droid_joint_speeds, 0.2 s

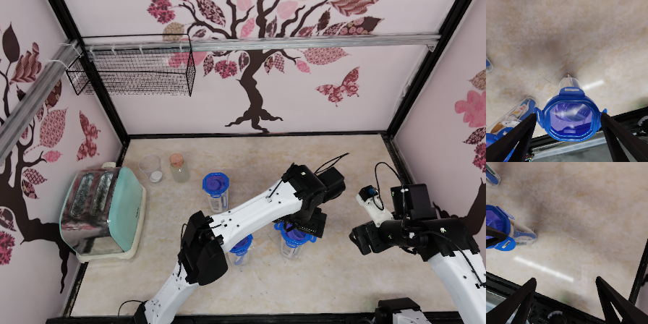R joints 5 50 52 -65 -8 -15, 202 -263 187, 45 18 -87, 36 -93 0, 84. L joints -60 130 132 -86 -7 -39, 240 -85 159, 16 -4 -99, -37 -93 -2, 91. Camera -125 51 882, 64 1 -77, -1 -100 -2

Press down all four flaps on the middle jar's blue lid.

[0.00, 0.00, 0.00, 0.00, 0.00, 0.00, 0.10, -0.01, -0.02, -0.02, 0.02, -0.01, -0.02, 0.00]
